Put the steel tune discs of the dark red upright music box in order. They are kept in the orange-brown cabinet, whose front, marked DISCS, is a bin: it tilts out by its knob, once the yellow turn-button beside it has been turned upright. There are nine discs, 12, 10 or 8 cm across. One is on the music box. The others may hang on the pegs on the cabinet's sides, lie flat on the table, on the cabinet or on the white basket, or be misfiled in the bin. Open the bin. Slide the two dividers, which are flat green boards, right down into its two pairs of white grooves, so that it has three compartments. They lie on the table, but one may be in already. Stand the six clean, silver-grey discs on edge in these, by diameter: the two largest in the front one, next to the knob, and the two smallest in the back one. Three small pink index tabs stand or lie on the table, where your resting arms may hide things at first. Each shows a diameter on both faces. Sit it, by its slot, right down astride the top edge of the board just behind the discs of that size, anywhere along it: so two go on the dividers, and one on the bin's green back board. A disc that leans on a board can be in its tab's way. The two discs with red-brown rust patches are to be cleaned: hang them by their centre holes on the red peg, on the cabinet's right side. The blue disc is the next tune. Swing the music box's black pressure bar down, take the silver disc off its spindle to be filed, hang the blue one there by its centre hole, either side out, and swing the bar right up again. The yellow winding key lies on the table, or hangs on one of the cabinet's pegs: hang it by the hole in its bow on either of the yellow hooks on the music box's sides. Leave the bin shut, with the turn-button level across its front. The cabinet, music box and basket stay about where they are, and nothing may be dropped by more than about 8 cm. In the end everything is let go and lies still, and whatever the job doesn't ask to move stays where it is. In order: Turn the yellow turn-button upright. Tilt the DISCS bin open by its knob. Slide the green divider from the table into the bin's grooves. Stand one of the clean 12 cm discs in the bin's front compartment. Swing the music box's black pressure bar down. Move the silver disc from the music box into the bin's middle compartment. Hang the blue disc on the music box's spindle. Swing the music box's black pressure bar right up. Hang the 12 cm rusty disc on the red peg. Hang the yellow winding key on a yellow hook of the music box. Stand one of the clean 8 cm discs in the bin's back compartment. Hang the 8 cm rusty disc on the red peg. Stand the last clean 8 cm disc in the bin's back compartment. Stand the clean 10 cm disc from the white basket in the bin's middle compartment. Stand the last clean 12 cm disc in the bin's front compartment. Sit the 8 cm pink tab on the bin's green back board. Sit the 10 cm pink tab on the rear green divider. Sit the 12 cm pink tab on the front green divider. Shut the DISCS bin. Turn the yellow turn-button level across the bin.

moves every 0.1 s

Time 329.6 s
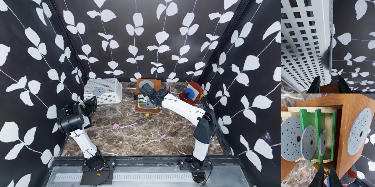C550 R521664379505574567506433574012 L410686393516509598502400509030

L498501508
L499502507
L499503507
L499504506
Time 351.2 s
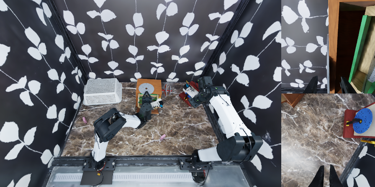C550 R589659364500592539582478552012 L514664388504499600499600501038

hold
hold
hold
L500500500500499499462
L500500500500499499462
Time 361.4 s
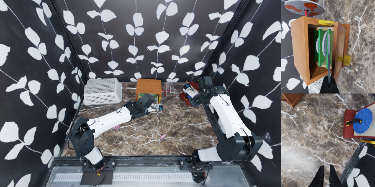C550 R589659364500592539582478552012 L514664364527564572500575434003

L499487485
L499487485
L499486485
L499486486
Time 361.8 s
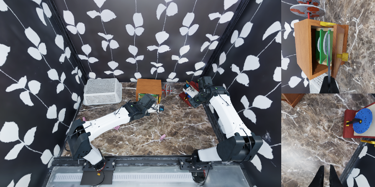C550 R589659364500592539582478552012 L514660360527564572500575433003

L500485487501499500498
L500490490
L499495494
L499499496
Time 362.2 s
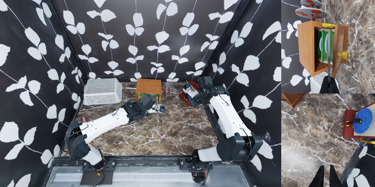C550 R589659364500592539582478552012 L514657358527564572500575434003

L500500498
L501500498
L501499498
L501499498
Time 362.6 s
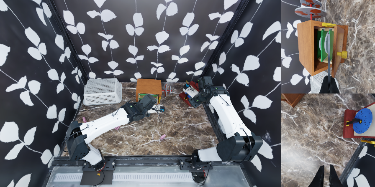C550 R589659364500592539582478552012 L514657358526564572500575434003

hold
hold
hold
hold
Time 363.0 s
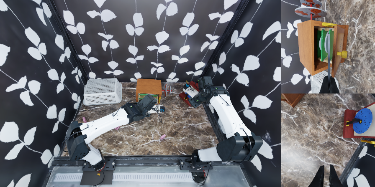C550 R589659364500592539582478552012 L514657358526563573500575434003

hold
L500495499
L500489498
L500490498
L500494498
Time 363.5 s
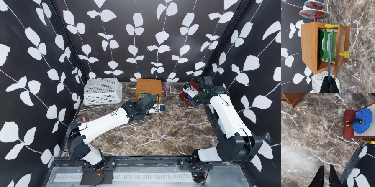C550 R589659364500592539582478552012 L515654357527563573501576435003

L498501498
L498503499
L499502499
L499502500
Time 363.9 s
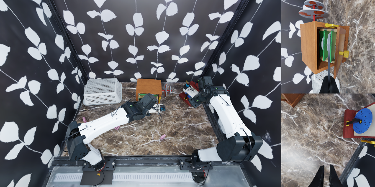C550 R589659364500592539582478552012 L515654357526563573500575434003

hold
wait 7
R490500502505508502530 L491500500500497501497
R480500505510516505530 L483498500499494502497
R461504502514520508517 L471492500499490502497
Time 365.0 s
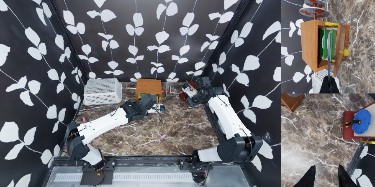C550 R586660365501590543586478546041 L513653357525563573501575434003

R446506497516521510500 L462488501498486503497
R440506496518522512500 L450479504499481502497
R440505498519524513500 L441470507500477501497
R443506499519525514500 L432468509501473499497
